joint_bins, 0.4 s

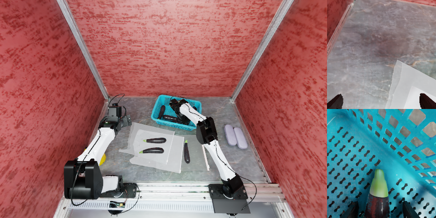R joints 28 155 141 -78 25 90, 476 -121 17, 19 -39 -90, -88 -48 2, 51. L joints 0 76 54 -25 -11 -11, 366 332 173, 66 19 -73, 26 -96 -1, 91. Camera -116 49 880, 64 1 -77, 1 -100 0

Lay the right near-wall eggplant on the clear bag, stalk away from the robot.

128 128 128 128 129 128 132 128 128 128 128 128 128 254
